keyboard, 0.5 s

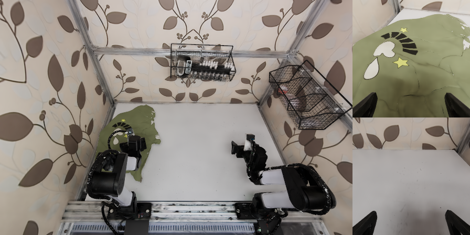R 389 799 486, -2 32 95, 100 0 2, 93. L -248 830 507, -32 52 79, 94 6 34, 93. Camera 890, 1 76 64, 100 -2 0

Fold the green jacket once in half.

L> d31 r2 s7 k12 e10 x30
